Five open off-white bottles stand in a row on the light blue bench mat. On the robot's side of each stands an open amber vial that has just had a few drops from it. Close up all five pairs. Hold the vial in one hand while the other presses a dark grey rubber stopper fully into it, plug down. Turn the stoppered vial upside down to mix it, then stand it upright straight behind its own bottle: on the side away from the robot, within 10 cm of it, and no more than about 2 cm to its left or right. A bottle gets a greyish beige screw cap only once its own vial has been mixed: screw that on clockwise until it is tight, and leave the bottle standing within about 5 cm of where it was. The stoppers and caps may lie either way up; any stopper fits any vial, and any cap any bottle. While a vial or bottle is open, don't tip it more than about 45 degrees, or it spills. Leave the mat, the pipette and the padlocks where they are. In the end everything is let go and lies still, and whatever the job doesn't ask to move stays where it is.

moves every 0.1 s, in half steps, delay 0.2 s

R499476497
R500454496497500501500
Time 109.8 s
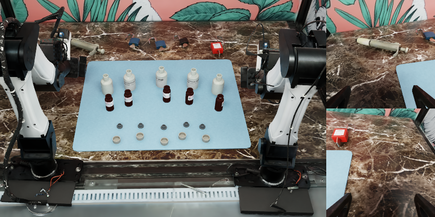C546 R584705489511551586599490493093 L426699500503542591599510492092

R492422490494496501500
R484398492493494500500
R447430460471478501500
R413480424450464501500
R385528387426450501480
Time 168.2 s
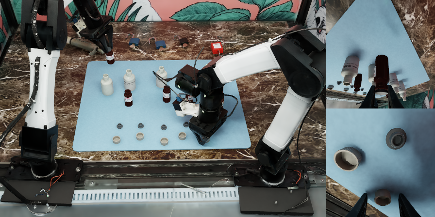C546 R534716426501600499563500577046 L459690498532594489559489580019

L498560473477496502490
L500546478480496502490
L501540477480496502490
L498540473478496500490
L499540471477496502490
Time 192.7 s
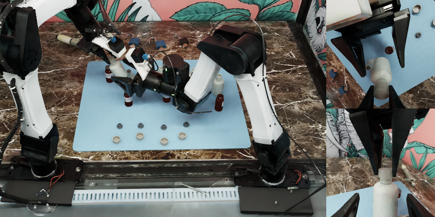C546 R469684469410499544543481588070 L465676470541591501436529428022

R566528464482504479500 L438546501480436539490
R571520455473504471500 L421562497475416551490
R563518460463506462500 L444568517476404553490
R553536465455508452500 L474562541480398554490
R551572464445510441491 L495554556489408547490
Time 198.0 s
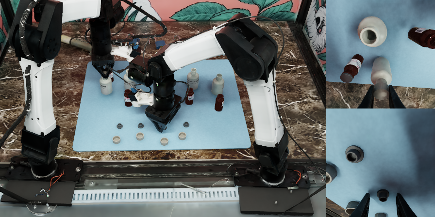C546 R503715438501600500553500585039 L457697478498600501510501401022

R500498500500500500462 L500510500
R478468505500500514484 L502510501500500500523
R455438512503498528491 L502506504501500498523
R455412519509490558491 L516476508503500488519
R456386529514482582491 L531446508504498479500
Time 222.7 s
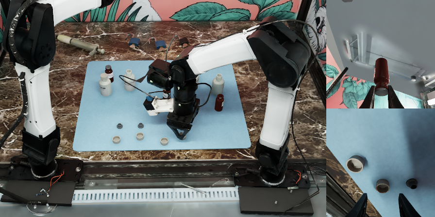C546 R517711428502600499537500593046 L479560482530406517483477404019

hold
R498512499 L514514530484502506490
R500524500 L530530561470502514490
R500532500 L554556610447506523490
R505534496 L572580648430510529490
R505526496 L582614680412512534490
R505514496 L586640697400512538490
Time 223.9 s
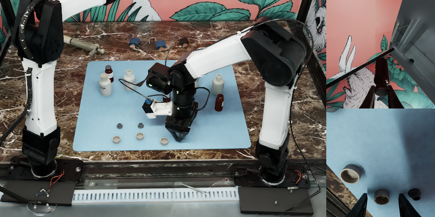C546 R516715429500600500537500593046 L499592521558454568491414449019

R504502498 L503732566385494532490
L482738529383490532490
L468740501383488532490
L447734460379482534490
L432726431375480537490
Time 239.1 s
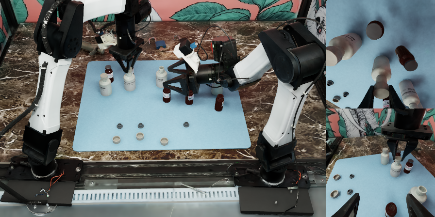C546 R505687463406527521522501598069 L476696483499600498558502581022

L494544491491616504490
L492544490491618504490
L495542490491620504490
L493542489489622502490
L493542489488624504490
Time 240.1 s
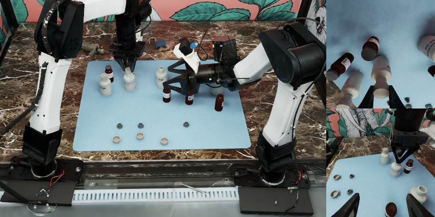C546 R505687463406527521522501598069 L476697483499600499596501471022

L495534490491626504490
L495534490492626502490
L495530490493624503490
L496526491494622501490
L495524490494622501490
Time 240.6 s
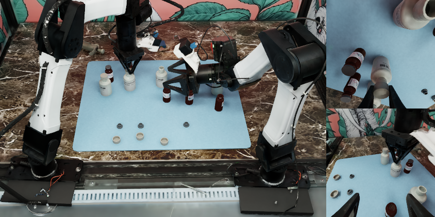C546 R505687463406527521522501598069 L476698483499600499545499410022

L495522490492622502490
L495522490492624502490
L495522490492624502490
L497504493497592501490
L501486498501560498490
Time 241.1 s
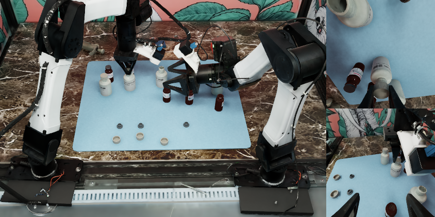C546 R505687463406527521522501598069 L476698483499600499476499403022

L500480500501532498490
L500476500501520498490
L498476499501512498490
L501476498501508498490
L501476498
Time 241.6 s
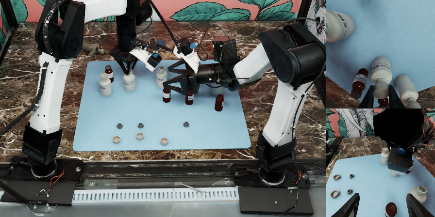C546 R505687463406527521522501598069 L476698483499600499449499414022

L501476498
L501476498
L501476498
L503476499
L503480502
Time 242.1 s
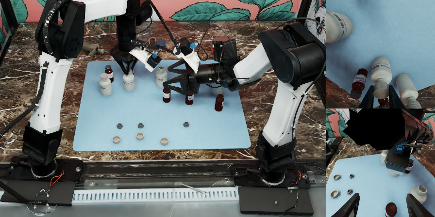C546 R505687463406527521522501598069 L475698483498600499447498415022

L505482503
L505486503
L506488502
L504490500
L504490500
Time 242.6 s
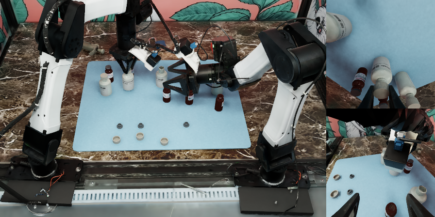C546 R505687463406527521522501598069 L475697483497600498446497416022

L503490502
L503490502
L504490500
L504492500
L503496502
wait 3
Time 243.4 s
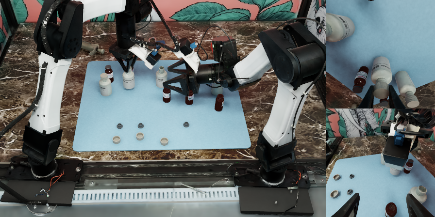C546 R505687463406527521522501598069 L475695483499600499446499416022

L511474493496490491490
L524448484492480479490
R484476511516502515500 L526430467483442468490
R466454521534504533500 L522426447474410460490
R449470520526504538500 L509432437462386459490
R444502510508504536500 L501444434453374463490
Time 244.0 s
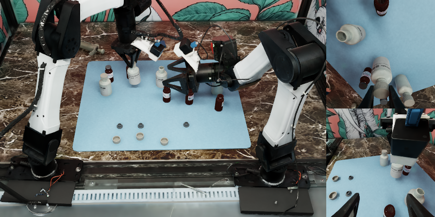C546 R504684464405523522522497598069 L480688482511599498457503410022

R441516503493502529500 L500464441448384470490
R438516504488500526500 L503478450449398475490
R436500511492500521500 L508488465458422480490
R436490519496504514500 L509492478467440484490
R450490518499506509500 L509500489479462489490
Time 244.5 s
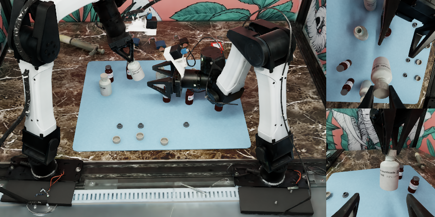C546 R492688465402506520520499598069 L479676471534594493521485403022

R464500515498506503500 L506506494486478491490
R481516512493506500500 L503508499492488495490
R492522509492506497500 L502510501493492496490
R497524505492506497500 L502508501495494497490
R496522502492504497500 L502510501
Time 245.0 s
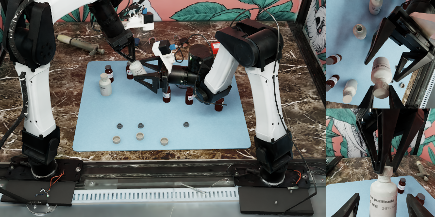C546 R484683467402500519519498598069 L480675469540591491538474411022

R496524502492504497500 L500508500
R496524502492504497500 L499506502
R496520502494504498500
R499510502
hold
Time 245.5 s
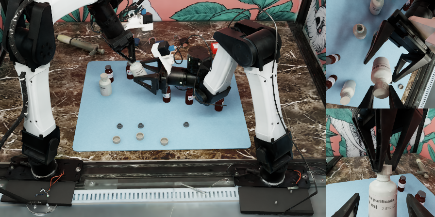C546 R483686468402501521521500598069 L480675469542590490540472413022

hold
hold
hold
hold
hold
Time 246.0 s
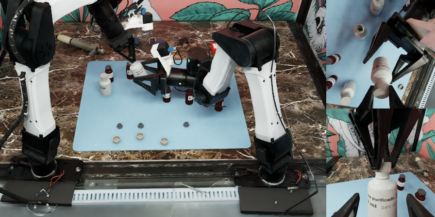C546 R483686468402501522522501598069 L480675469542590491540472413022

hold
hold
R501504498498498499460
R501502498498498499460
R501502498498498499460
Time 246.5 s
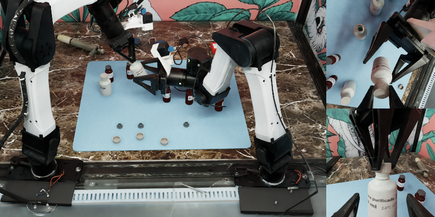C546 R483686468402501522522501598069 L480675469542590491540472413022

R501502498498498499464
R501502498498500499464
R500502500498500499464
L501502498506514499490
L500502500513526499490
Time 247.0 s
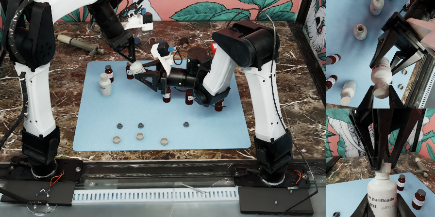C546 R483686468402501522522501598037 L480675469542590491540472413022

L500502500527556496490
L500502500538580493490
L500502500549602491490
L500502500554616489490
L500500500560624488490
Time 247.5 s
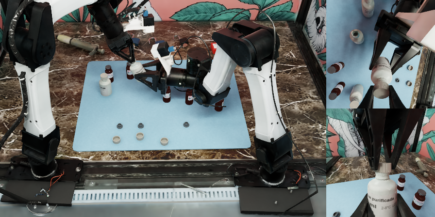C546 R483686468402501522522501598037 L480676469542590490517482403022

L500502500564634489490
R500502496 L501502498564634489490
R502502494496496500490 L500502496561632489490
R500502493496496500490 L500502496548602492490
R500502493496496500490 L500502496531570496490
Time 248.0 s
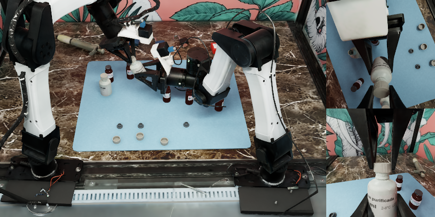C546 R483686469403501524524499597037 L480675470543590491458511410023

R500502493496496500490 L500502496520544498490
R500502496 L499502497513532499490
R500502496 L499502497510526499490
R499502494 L499502497510524499490
R499502494 L502502497509522501490
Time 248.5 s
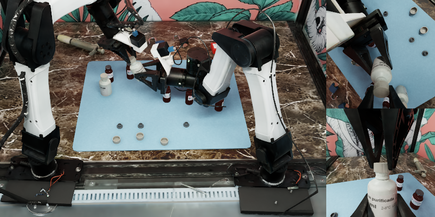C546 R483686469403501524524500597037 L480675470543590491436523427022

R499502494 L499502497507520500490
R500502496 L498500499507516500490
L498500499506514502490
L500498500504510500490
L500498500503506502490
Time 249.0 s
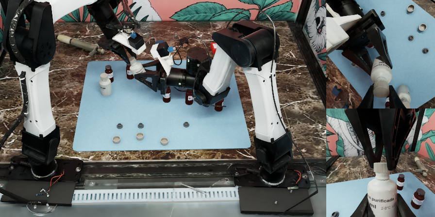C546 R483687469403502523523501597037 L480676469543590490432525432022

hold
L501496503
L501496503
L500498504500494500490
R502500504 L500498504500494500490
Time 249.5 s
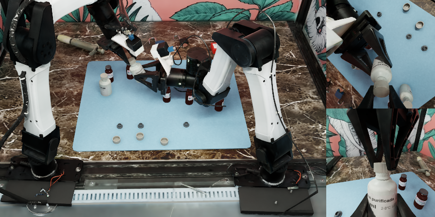C546 R483686468402502521521503598037 L480676469542590489427526437022

R502500504 L501500506500494500490
R501500503503502499534 L500500504500494500490
R501500503503502499534 L500498504500494500490
R500498504504502500530 L500498504500492500490
R499490513508506503500 L502498504498492499490
R499486516508506503500 L503498502497492498490
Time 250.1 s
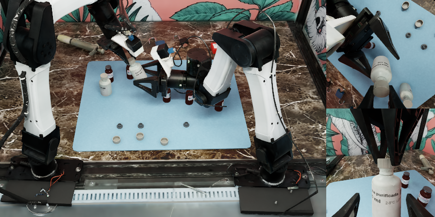C546 R483688466402504519519504598069 L479676469541591490426526438022

R499486516508506503500 L503498499497494498490
R499486513508506503500 L503498499497494498490
R523490505506506502500 L491516514493476515490
R548494499502504501500 L483532527490458531490
R573502482487510487500 L472556551488426552490
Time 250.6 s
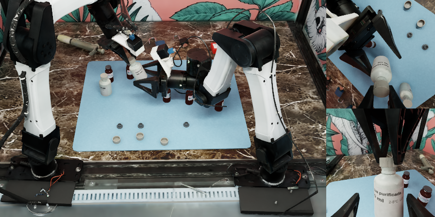C546 R483688466402504519520504598070 L479676470541591491429526435022

R584508465471514475500 L467578564483400568490
R565512454463514462494 L472582558484392563490
R551530457455516455494 L479574548488392556490
R546566458444518443488 L478566531494414543490
R551592454436522433491 L478560519497436534490
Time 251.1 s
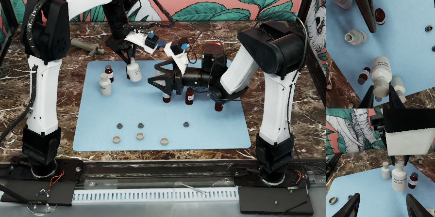C546 R495683463405513527528508596067 L478686480517599498462505408022

R552596448435522428484 L479558510499460523490
R554582444438520425488 L484554506501478517490
R565578439440520415487 L488546500500490512490
R575578429438520407493 L490538496496496510490
R586578420439516395500 L493530496497498508490
